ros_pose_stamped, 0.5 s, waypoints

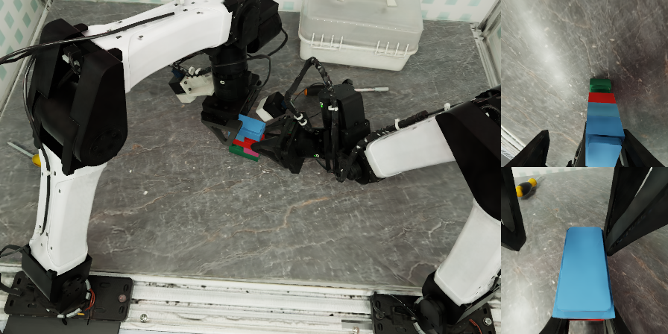R 303 0 54, 28 84 -46, 95 -32 0, 31. L 303 51 100, -11 -6 -99, 94 -32 -8, 67. Camera -130 15 700, 50 0 -87, 6 -100 3
right_pose: {position: {x: 0.3031, y: 0.0000, z: 0.0542}, orientation: {x: -0.694, y: -0.500, z: -0.420, w: 0.305}}
right_gripper: {position: 0.0308}
left_pose: {position: {x: 0.3033, y: 0.0513, z: 0.1003}, orientation: {x: -0.811, y: -0.581, z: 0.062, w: 0.007}}
left_gripper: {position: 0.0671}

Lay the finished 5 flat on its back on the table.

right_pose: {position: {x: 0.2920, y: -0.0104, z: 0.0303}, orientation: {x: -0.724, y: -0.493, z: -0.376, w: 0.301}}
right_gripper: {position: 0.0000}
left_pose: {position: {x: 0.3175, y: 0.0481, z: 0.1583}, orientation: {x: -0.861, y: -0.499, z: 0.046, w: -0.084}}
left_gripper: {position: 0.0781}
